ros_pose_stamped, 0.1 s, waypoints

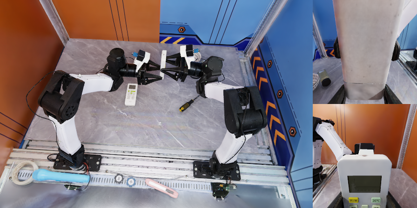R 343 -52 290, 2 99 12, 100 -3 7, 52. L 348 -31 232, -2 -100 -1, -100 2 -5, 51. Camera -162 -40 842, 50 2 -86, 6 -100 1
right_pose: {position: {x: 0.3434, y: -0.0519, z: 0.2901}, orientation: {x: -0.456, y: -0.481, z: -0.552, w: 0.506}}
right_gripper: {position: 0.0522}
left_pose: {position: {x: 0.3478, y: -0.0309, z: 0.2325}, orientation: {x: 0.485, y: -0.519, z: 0.503, w: 0.492}}
left_gripper: {position: 0.0511}

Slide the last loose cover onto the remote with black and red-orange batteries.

right_pose: {position: {x: 0.3434, y: -0.0519, z: 0.2501}, orientation: {x: -0.475, y: -0.476, z: -0.529, w: 0.517}}
right_gripper: {position: 0.0116}
left_pose: {position: {x: 0.3482, y: -0.0369, z: 0.1924}, orientation: {x: 0.508, y: -0.504, z: 0.492, w: 0.496}}
left_gripper: {position: 0.0398}
